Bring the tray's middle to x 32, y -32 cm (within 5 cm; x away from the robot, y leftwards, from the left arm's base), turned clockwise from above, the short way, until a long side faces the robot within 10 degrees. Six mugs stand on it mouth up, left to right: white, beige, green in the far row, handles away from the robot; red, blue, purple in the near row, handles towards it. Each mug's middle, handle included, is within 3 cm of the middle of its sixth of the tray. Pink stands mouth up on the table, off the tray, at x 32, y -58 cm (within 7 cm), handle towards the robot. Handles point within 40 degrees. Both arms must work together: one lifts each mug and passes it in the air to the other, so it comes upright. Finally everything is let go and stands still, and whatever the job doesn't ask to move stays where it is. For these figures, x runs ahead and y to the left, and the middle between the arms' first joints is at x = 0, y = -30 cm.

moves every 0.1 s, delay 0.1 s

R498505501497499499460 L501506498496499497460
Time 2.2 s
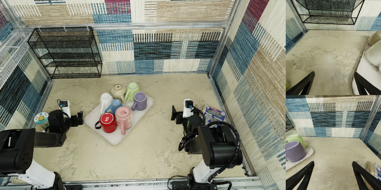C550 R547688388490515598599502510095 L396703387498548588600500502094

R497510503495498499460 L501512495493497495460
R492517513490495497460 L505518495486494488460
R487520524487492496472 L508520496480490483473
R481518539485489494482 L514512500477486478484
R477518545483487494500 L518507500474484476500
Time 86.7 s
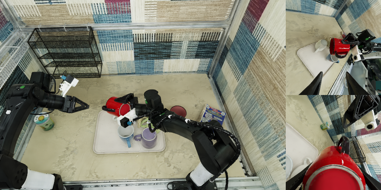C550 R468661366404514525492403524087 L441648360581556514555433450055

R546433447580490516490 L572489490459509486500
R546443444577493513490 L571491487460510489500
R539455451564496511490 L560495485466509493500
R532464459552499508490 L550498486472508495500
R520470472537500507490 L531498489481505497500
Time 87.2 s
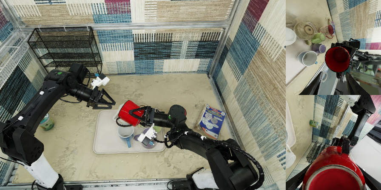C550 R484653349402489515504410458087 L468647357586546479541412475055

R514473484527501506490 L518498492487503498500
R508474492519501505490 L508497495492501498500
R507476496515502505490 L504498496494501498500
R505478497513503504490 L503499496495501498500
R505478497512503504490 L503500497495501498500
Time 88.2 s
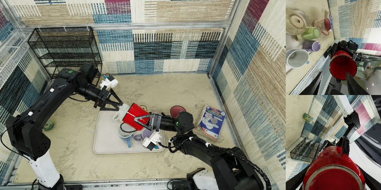C550 R487647345402482511508421439087 L473646355587542473539409483056

R501494503
R500495502
R500496503
R500496503
R500497502
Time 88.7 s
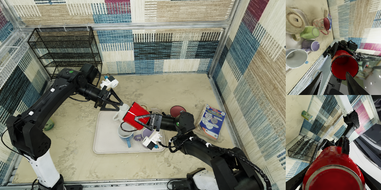C550 R487646345403481512508422438087 L473646355587541473538409484056

R500498501
hold
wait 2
L501500502502499499500
L503499505503499497500
L508502503502497496500
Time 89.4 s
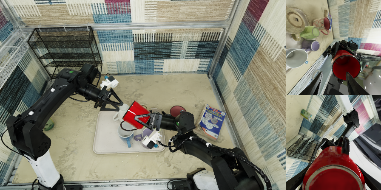C550 R487645345403480512508423437087 L473647356587541473539409485056

L514503501503496495500
L522505491503497496500
L528501485505498496500
L526499483506500497500
L520500485505500498500
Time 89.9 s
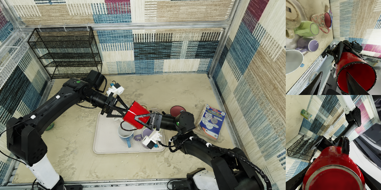C550 R487645345403480513508422437087 L481653349587538470537408489056

L511499494505498499500
L504498500506497499500
L500494504507497499500
L499492505507497499500
L498492504507498499460
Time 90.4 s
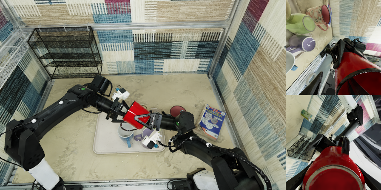C550 R487646345403481513507422438087 L485655346587538469536407490056

L498493503506498499460
L498493503506498499464
L497495503505498500484
L498496502504499499493
L498495501505500498494
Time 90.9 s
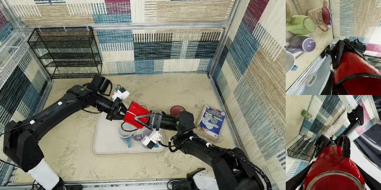C550 R487646345403481512507423437087 L485655346587539471538408489007

L498495501504500498494
L499495502504501498494
L499496502503501498494
L499496502503501498494
L499496502503501498494
L499496502503501498494
R500501501498500500514 L499496502503501498494
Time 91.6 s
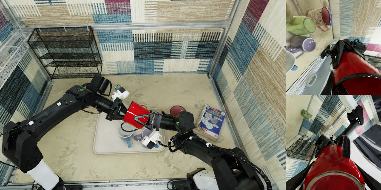C550 R487645345403481512508423437087 L485654346587540472538408488007

R500501501498500500507 L499496502503501498494
R501501501498500500507 L499496502503501498494
R499504499 L501496499
R498506498 L503497498496499500494
R497506498 L503498498495499501494
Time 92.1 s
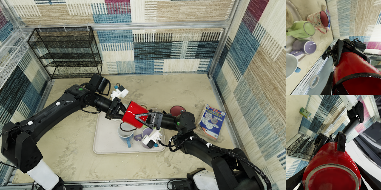C550 R488644346403479514508422438093 L484654347588540473536409481007

R498505496500497498500 L502498496495500501494
R499504494501496498500 L501499495496500501494
R508503489502495499500 L494498494497502500494
R517503484503493499500 L488497493497502500494
R526508489500496499500 L482497498497500502494
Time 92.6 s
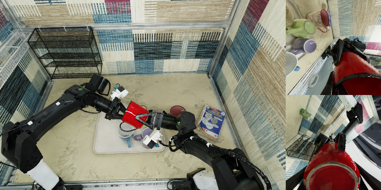C550 R490644345403479512509423437093 L483654346587540472536408483007

R530515495496499499500 L478498503497498503494
R520518508484501499500 L477507505496494513494
R508521519473501499500 L478516502495491521494
R494523537457501499500 L472524498495486534494
R487524553445503500500 L463530497495481544494
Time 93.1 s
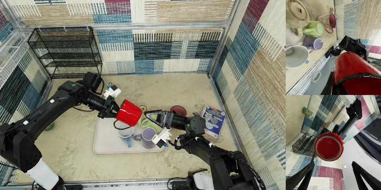C550 R497646349404481518507415447093 L474656350582553479552415489007

R483525564437506500500 L450530497498476551494
R479531566432508499500 L441528496502474554494
R479541562430510497500 L430527497506472555494
R479548557429512496500 L422526501509471555494
R481556548429513494500 L424524502511473550494
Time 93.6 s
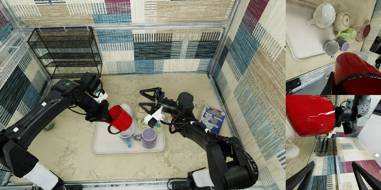C550 R490647373406497534507401510093 L456664349541591501591459508007

R482562541429514492500 L428522502512476545494
R485566530431516490500 L443521497508482535494
R488568521432517488500 L456518495505488527494
R492569509434518485500 L471512496503492519494
R495569501436519484500 L481509497502495513494
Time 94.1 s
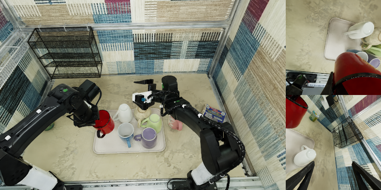C550 R484659388415532541509431572093 L439669348506599515597491523007

R500568489438520481500 L486506498501497510494
R504567481439520479500 L488506497501498509494
R507560475445519478500 L489506497500498508494
R508552472451518478500 L489506497500498508494
R506542473462513482500 L491505498500499507494
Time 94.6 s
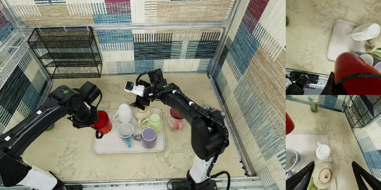C550 R482672388434569530521479596093 L437670348501599516597495525007

R503532477471509486500 L493503499500499505494
R503526481479505490500 L496502499500500503494
R501522484485502493500 L497501499
R500520485489500495500
R499518487491499496500
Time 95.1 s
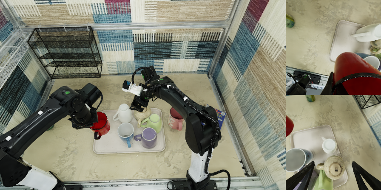C550 R483676385443579522529494596093 L435671348496599516597499526007

R498517488492499497500
R498516489492498498500
R498513491494498498500
R498509493495499499500
R498503495
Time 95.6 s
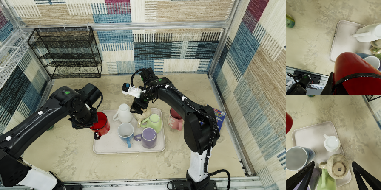C550 R483680383446582517528499596093 L435671348496599516597499526007

R498500497
R499499499
hold
hold
hold
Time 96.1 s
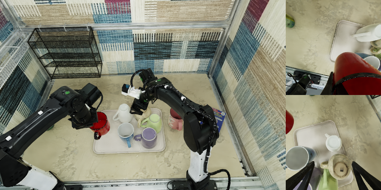C550 R483680382446582515528501596093 L435671348496599516597499526007

hold
hold
R498500504502500501500 L500502500499500501494
R497500507503500502500 L499504499497500502494
R493508510504501502500 L501514504496500503494
R489517513504502503500 L504523510496500503494
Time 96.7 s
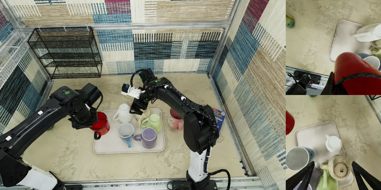C550 R482679383444581517528499596093 L435671347496599516597500526007

R483530512 L505538512496500503494
R478538510 L506549512497500502494
R474540510501500500500 L504553510
R474538512 L504551510500499500494
R476537513502501499500 L503545509500499500494
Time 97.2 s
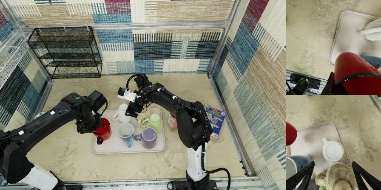C550 R474692385443581515527501596093 L435687347492599510597505524007

R478537512502502499500 L502540507499499501494
R482532510502502498500 L501531507
R485526509502502498500 L501525506
R491515508503502499500 L500519505
R495506508504501499500 L500517504
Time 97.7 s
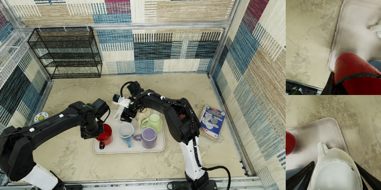C550 R467706385444582512526504596093 L436698347492599510597505524007

R498501508504502499500 L499515503498499501494
R499501507503501499500 L498512503498499502494
R499501507503501499460 L498510503498499502516
R499501507503501499460 L498509502498499502516
R499501505503501499460 L497508501498499502513
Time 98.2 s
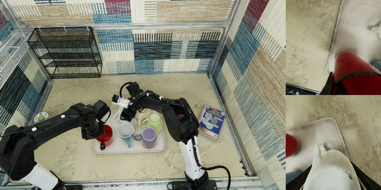C550 R466706386444582513527503596079 L436700348493599511597504524021

R499501505503501499460 L496508500497499502500
R499501505502501499460 L496508499497499502500
R500501505 L496508499497499502500
R500501504 L497507498497500502500
R500501502 L498504498
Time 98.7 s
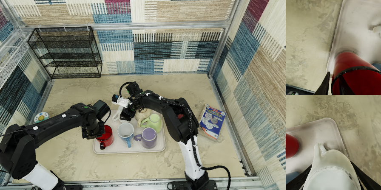C550 R466706387445582514528502596079 L435701348492599509597506525022

R501501501 L495498492496500503500
R502502499500500499490 L492492487494500504500
R505495494497500498490 L492476488495500503500
R508488489495500496490 L496459492497499502500
R510466487494500495490 L506452506504497495500
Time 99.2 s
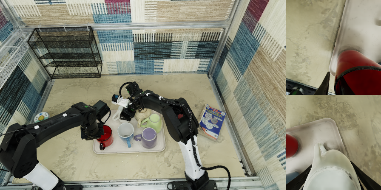C550 R466706387446583514528502596079 L434698347489599505596510525022

R511444485493500496490 L514453514509494490500
R504421488493502501490 L520461520515487480534
R499406490494505507490 L525466526520480472534
R498408487486514513490 L527461531525475462517
R498417481477522518490 L529455533527472456500
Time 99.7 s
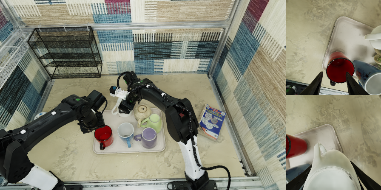C550 R466686389449585514534505594079 L440685354508597522591484538055

R502427475464531522490 L527444533528474451500
R504431473455537525490 L527434534529476447500
R507430473449540527490 L523424528530480446500
R509428475447542527490 L520416522530484445500
R509426474444541527490 L515407513530489445500
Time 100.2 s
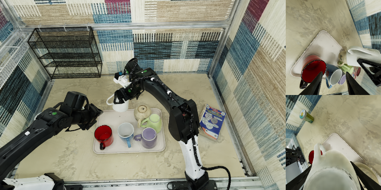C550 R466672386436577503565552555079 L444668362542569558552429547056

R507425472443539527490 L510402505531493446500
R507426471442536526490 L504406495530497452500
R507429471441534525490 L499412487529500458500
R509435472444530523490 L501427492525499468500
R511441472446526521490 L504439497522498476500
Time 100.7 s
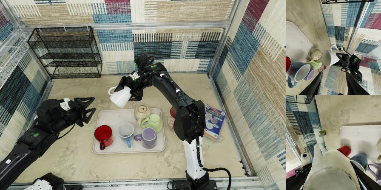C550 R468658383421561494560576474079 L443644361558521578503403524056

R512451474457518518490 L522457508515500484500
R511458478468513515490 L535469515510501489500
R508463481480506513490 L539478516507503492500
R505465482489502511490 L535478515506502494500
R504465483496499510490 L520469508508501493500
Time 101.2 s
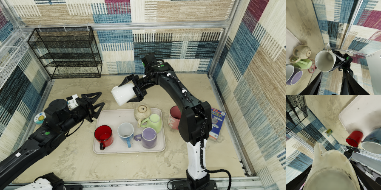C550 R471654381415552491544561435079 L455646367562517577498403524056

R504466483499498510490 L511458502511501492500
R504467483500498510490 L504460500511500492500
R504467484500497510490 L503466499509500493500
R503468486501497509490 L503469498508501493500
R502475489501497507490 L503470498508501493500
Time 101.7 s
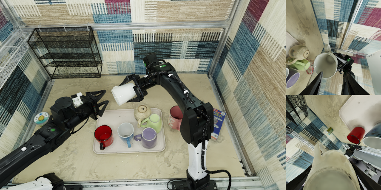C550 R472649379412547490541563434079 L457643368562514577497402521056

R500485493500498504490 L504470498508501493500
R499494496 L503473498507501494500
L502480498505501496500
L500490499503500498500
L500497498
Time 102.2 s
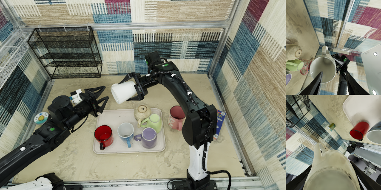C550 R472645377411544489540564434079 L458636368563506578491401514056

hold
hold
R500502501 L499502499
R500502501 L499502500
R500502501 L499503500
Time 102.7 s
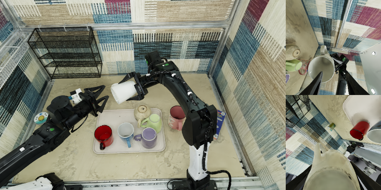C550 R472645377411544489540564434079 L458635368563504578491401513056

R500503502 L499503500
R500503502 L500504500
R500502501 L500504500
R500502501 L500504500
R500502501 L501501503500499500500
R500502501 L502499505500498499500
R500502501 L511498511
R500502501 L521497517
R500502501 L529497520
R500502501 L531495520501501498500
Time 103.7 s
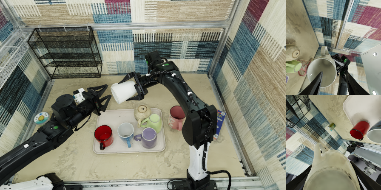C550 R472645377411544489540564434079 L464637371562507578492401515056

R500502501 L523493514
R500502501 L515492510
R500502501 L507491506502500498500
R500502501 L504491504
R500502501 L503492504502500498460
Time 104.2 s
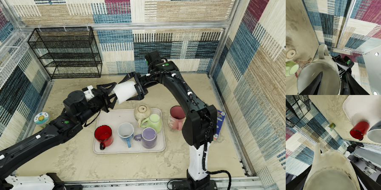C550 R472645377411544489540564434079 L469636374563506577492401515056

L503495504501500499460
L503496504501500499463
L503496504501500499483
L502498503500500499493
R499499502504499501490 L501498503499499498494
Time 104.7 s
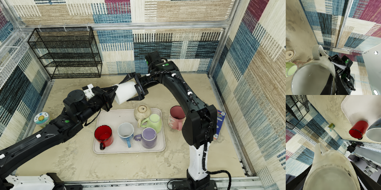C550 R473646377411545489540561432079 L470636374563505577493401513007

R499499502504499501490 L500497502499499498494
R498498502504499502490 L500497501
R498498502504498502490 L499498501
R498499502504498501490 L499498501
R498499501504499501490 L499498500
R498498501504499501490 L499498500
R498498501504499501515 L499498500
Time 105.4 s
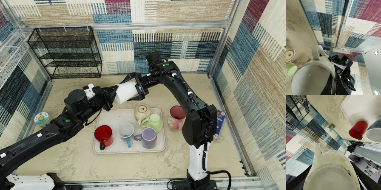C550 R473646377411545489539561431079 L470636375563505577493401513007

R498499501504499501515 L499498500
R498499501504499501514 L499498500
R501503496495501499500 L502494498503502501494
R503505495492502498500 L504494496505504502494
R503505494491502498500 L505494495505505502494
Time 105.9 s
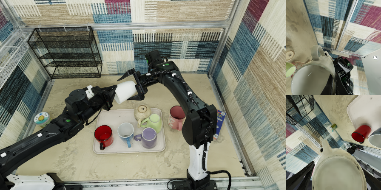C550 R472644379410543491539570440093 L468637376559507580488402517007

R504505492491501497500 L505493495505505502494
R506505490491500497500 L504493495505505501494
R516500487491499497500 L498495495504504500494
R526495486491498497500 L491498495504503499494
R534486495495499498500 L481505497503500500494
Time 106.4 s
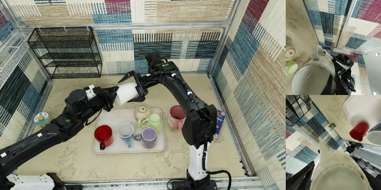C550 R474645376411544487541565436093 L471637374566507575492402517007

R538479505498502499500 L470512500502496502494
R529487507498502499500 L473519504500494510494
R517502505495501498500 L480525508498494517494
R509519502494500494500 L489532513495496528494
R506526502496501490500 L491536519493496537494
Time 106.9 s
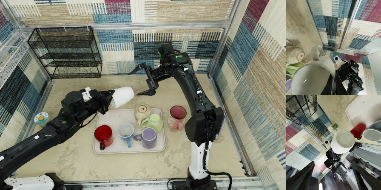C550 R484636379410543492538569438093 L465646374563518575505402520007

R508540501501502479500 L490535524492498544494
R511556500505502469500 L487538522491500549494
R516570491509500458500 L482542515490504553494
R523574484513498451500 L477545508488507555494
R534567481518495447500 L472546499486511556494
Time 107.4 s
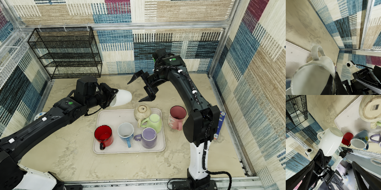C550 R485655376428569495560557444093 L466653384549554568553419526007

R543558483522492445500 L468546493484514556494
R551548487523491445500 L463543486482517556494
R556543489523490445500 L459540479480520556494
R552532489519490452500 L459534476480522552494
R547523489516490459500 L460528475480522549494
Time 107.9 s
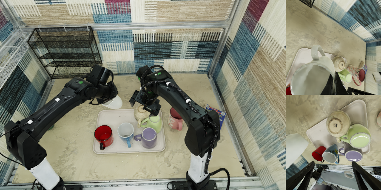C550 R495674366478597508592523467093 L461662384524584549591464518007

R537512494512493470500 L465521480484518539494
R529507495508495479500 L470517484487513532494
R522502499505498486500 L473514486491508524494
R518501499503499489500 L476512488493504519494
R515500499501500491500 L478511490495502516494
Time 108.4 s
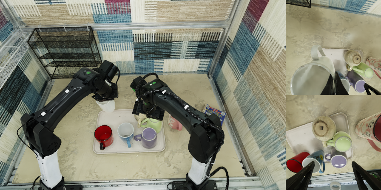C550 R501677364496598517597508476093 L458665382510592537599488504007

R514501498500500492500 L479510492496500514494
R513501497500500492500 L480510493496499513494
R513501497500500492500 L481510493496499512494
R512501497499500493500 L481510493496499512494
R509501496499501495500 L483509494497499511494
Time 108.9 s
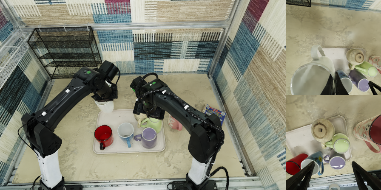C550 R503677365500598519597505476093 L456665381507593535600492503007

R506501497499501497500 L486506495498499509494
R503501498 L490504496499499506494
L494503497499499504494
L497502498
L499502499
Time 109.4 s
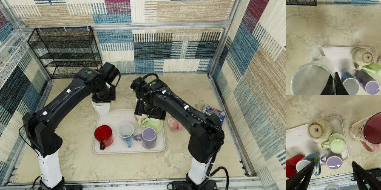C550 R504677364503598518597501476093 L453666380499594534600500503007

L500502500
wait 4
L503502502500501498494
L504503503
L507511508501502497494
L510520513502502496494
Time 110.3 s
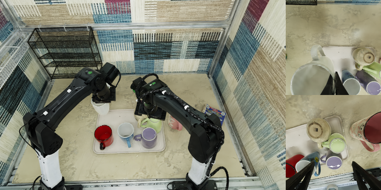C550 R505678364503598518597501476093 L453667381499594534600500503007

L509533512502502496494
L508540509502501496494
L507543506501501496494
L506538504502501496494
L506528504503501495494
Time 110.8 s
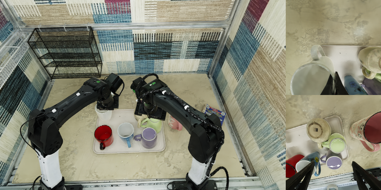C550 R505678364503598518597501476093 L453687381496595530600503502007

L504523503502501496494
L504513503503501496494
L505507504503501495494
L504505503502501496494
L502504501501501497494
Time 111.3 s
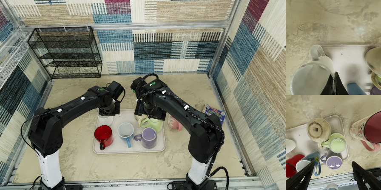C550 R504678364503598518597502476093 L453695380496595530600503502007

L502504501501501497494
L502504500501501497494
L502504500500501497516
L502504500500500497516
L502504500500500497513
